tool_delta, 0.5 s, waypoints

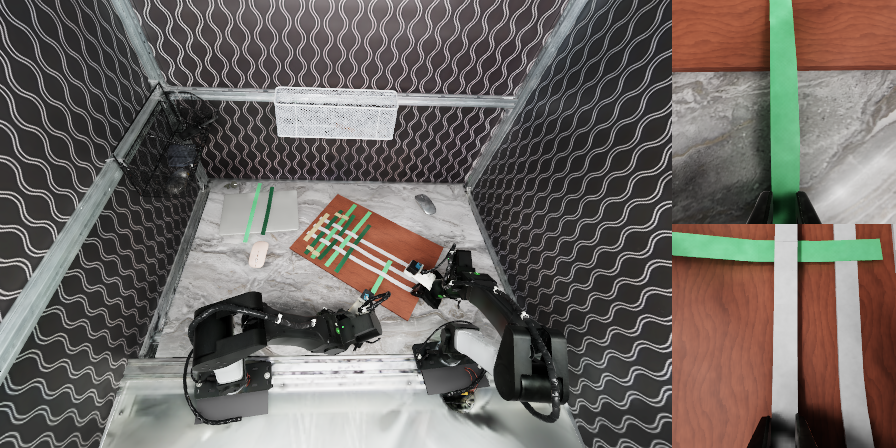R 298 853 372, -47 83 29, 54 2 84, 14. L 100 855 274, 33 80 51, 84 1 -55, 14. Camera 885, 4 80 60, 100 -4 0

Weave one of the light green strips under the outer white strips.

R499500502500500500495 L502502500499501500493
